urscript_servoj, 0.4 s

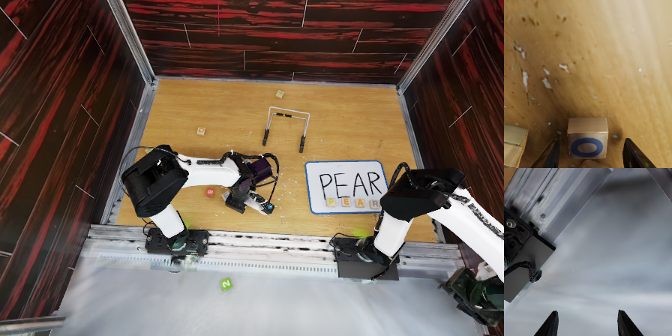R joints -135 72 65 -82 0 -86, -130 -440 174, 0 0 -100, -75 -67 0, 49. L joints -56 92 46 -44 -1 58, 140 106 21, 0 1 -100, -92 40 0, 49. Camera -173 49 889, 46 3 -89, 5 -100 0
servoj([-2.3566, 1.2605, 1.1336, -1.4378, 0.0022, -1.4968]) # right
rq_move(121) # right
servoj([-0.9711, 1.6102, 0.8094, -0.7634, -0.0088, 1.0162]) # left
rq_move(122) # left

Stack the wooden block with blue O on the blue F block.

rq_move(119) # right
servoj([-0.9664, 1.6232, 0.7945, -0.7159, -0.0093, 1.0178]) # left
rq_move(119) # left
